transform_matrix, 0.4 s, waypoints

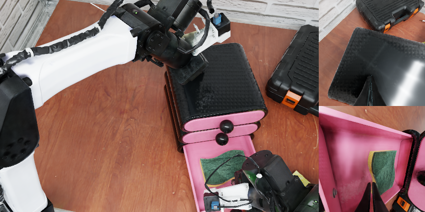R 175 -112 48, 44 35 -83, 78 30 55, 2. L 367 15 201, 36 -50 -79, -81 -59 0, 0. Camera -101 24 766, 53 9 -84, 18 -98 1
right matrix: -0.439 0.783 0.440 0.175 0.887 0.300 0.352 -0.112 0.143 0.545 -0.826 0.048; gripper: 0.002
left matrix: 0.468 -0.806 0.363 0.367 -0.631 -0.592 -0.501 0.015 0.619 0.005 -0.786 0.201; gripper: 0.000

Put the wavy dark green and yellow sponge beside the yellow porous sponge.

right matrix: -0.390 0.883 0.261 0.177 0.909 0.323 0.264 -0.112 0.149 0.340 -0.928 0.070; gripper: 0.050
left matrix: 0.489 -0.800 0.347 0.365 -0.648 -0.599 -0.470 0.018 0.584 0.005 -0.812 0.189
